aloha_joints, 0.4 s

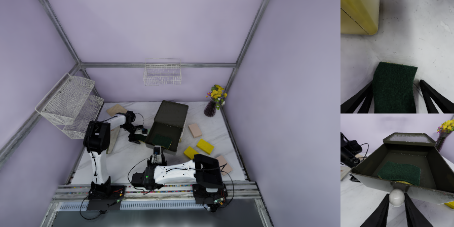R joints 87 103 72 -64 70 95, 172 -5 166, 93 -8 -35, -8 -100 1, 29. L joints -11 123 84 -55 30 95, 356 147 16, -15 -48 -86, -96 27 2, 90. Camera -122 -59 891, 63 -2 -77, -2 -100 1
[-0.195, 2.142, 1.469, -0.957, 0.524, 1.651, 0.95, 1.519, 1.798, 1.248, -1.112, 1.223, 1.666, 0.30]

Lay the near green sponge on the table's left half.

[-0.175, 2.071, 1.578, -1.205, 0.541, 1.669, 0.91, 1.519, 1.798, 1.248, -1.112, 1.223, 1.665, 0.19]
